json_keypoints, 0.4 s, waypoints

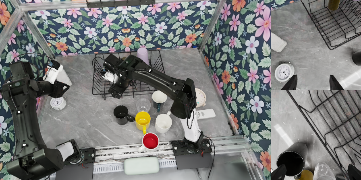R 283 54 195, 19 24 -95, 83 -55 2, 95. L 271 311 284, 59 -30 -75, -46 -89 -1, 50. Camera -162 -8 885, 53 -3 -85, -8 -100 -2
{"right": {"points": [260.6, 24.7, 309.6, 235.6, 85.7, 194.1, 331.0, 22.1, 196.8]}, "left": {"points": [199.8, 347.3, 373.6, 255.0, 280.5, 283.6, 286.8, 342.3, 284.1]}}

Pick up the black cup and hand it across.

{"right": {"points": [157.2, 68.9, 258.6, 101.1, 82.3, 138.6, 213.2, 55.5, 138.6]}, "left": {"points": [199.7, 347.4, 373.6, 254.9, 280.6, 283.5, 286.7, 342.4, 284.1]}}
